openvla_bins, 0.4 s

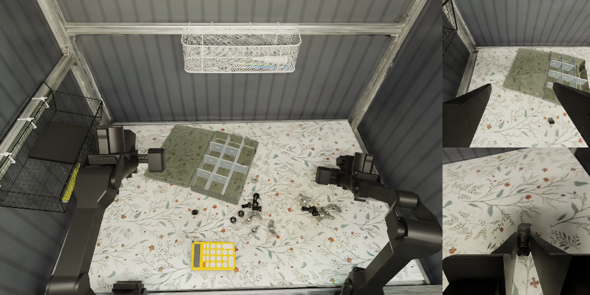R 430 103 994, -3 -10 99, 99 13 4, 13. L -241 23 752, 0 -18 98, 100 -1 -1, 86. Camera 887, 0 -63 -77

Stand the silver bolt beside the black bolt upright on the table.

139 117 137 177 134 123 0 128 128 128 128 128 128 255
